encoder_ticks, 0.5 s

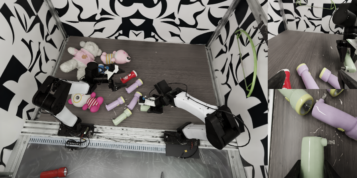R joints 36 71 35 -36 -24 -51, 152 -109 53, -2 48 -87, 100 1 -2, 36. L joints -19 90 31 45 59 12, 287 51 158, 18 -97 -14, -98 -19 2, 87. Camera -186 -24 918, 47 1 -88, 7 -100 2
2460,2858,2447,1633,1773,1471,36,1827,3076,2404,2563,2721,2181,87

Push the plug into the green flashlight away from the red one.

2248,3147,2817,1451,1538,1178,18,1748,3179,2458,2644,2637,2093,87
